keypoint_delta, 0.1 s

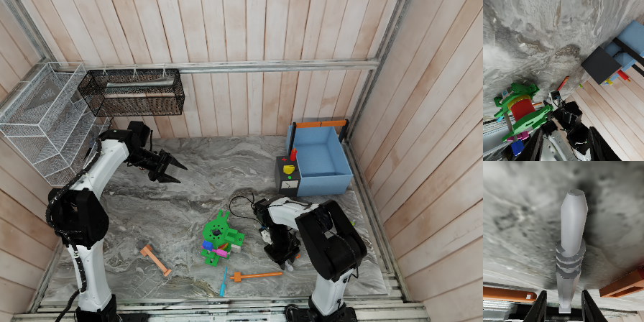R 123 887 286, 22 92 -33, 83 0 56, 36. L -228 715 528, 75 66 -1, 49 -55 68, 45. Camera 903, -2 78 63, 100 3 0

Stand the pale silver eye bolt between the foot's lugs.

R500499501495501501502502506 L500500500502498503498503497
